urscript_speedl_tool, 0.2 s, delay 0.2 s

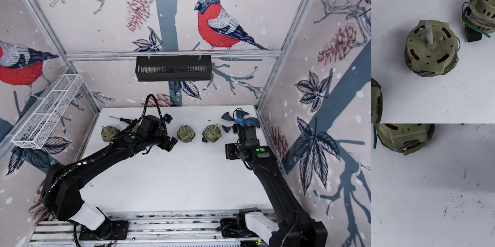R 216 694 414, -6 82 57, 100 0 10, 64. L -91 678 480, 44 69 58, 80 -1 -60, 91. Camera 880, -1 77 64, 100 1 0

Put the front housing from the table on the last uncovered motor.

speedl(in_tool([0.000, 0.000, 0.000, 0.00, 0.00, 0.00]), a=5) # right
rq_move(78) # right
speedl(in_tool([-0.009, -0.001, -0.023, 0.00, 0.00, 0.00]), a=5) # left
rq_move(0) # left
